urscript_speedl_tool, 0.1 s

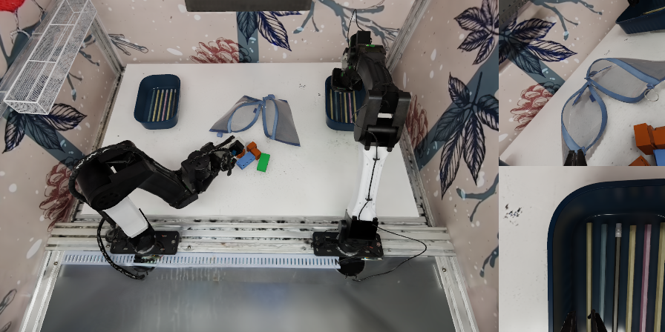R 306 782 738, -8 93 37, 99 13 -10, 10. L -75 742 496, 46 12 88, 65 64 -42, 0. Camera 882, -2 88 47, 100 2 0

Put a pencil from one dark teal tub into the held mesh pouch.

speedl(in_tool([0.000, 0.000, 0.000, 0.00, 0.00, 0.00]), a=5) # right
rq_move(227) # right
speedl(in_tool([-0.019, 0.008, -0.005, -0.18, 0.08, 0.33]), a=5) # left
rq_move(255) # left
